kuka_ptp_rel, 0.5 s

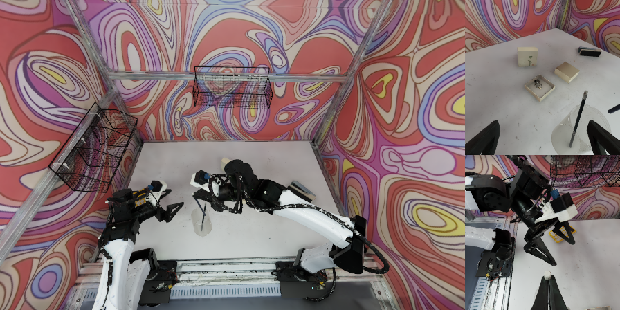R joints 60 81 80 -24 -23 -13, 164 101 338, 8 91 -40, 100 -7 3, 4. L joints 12 35 31 -32 55 24, 218 213 215, 64 -69 -34, -70 -70 13, 90. Camera -142 -6 911, 65 -1 -76, 0 -100 2

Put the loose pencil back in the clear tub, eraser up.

R: PTP_REL {A1 -0.16, A2 0.19, A3 -0.06, A4 0.13, A5 -0.27, A6 0.02}
R: GRIP(1.1)
L: PTP_REL {A1 0.21, A2 -0.12, A3 0.18, A4 -0.44, A5 0.19, A6 0.18}
L: GRIP(91.4)
